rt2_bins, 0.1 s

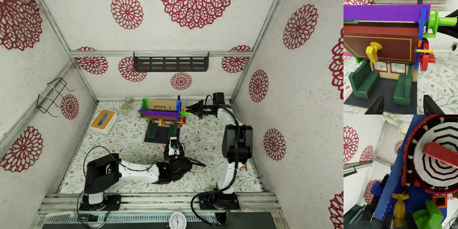R 445 -164 235, 19 97 -17, -92 11 -38, 13. L 254 -72 187, 100 4 -8, 4 -100 0, 45. Camera -130 -64 879, 64 0 -77, -1 -100 0

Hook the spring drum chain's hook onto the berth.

0 127 128 133 128 125 129 225 128 128 128 128 128 128 132
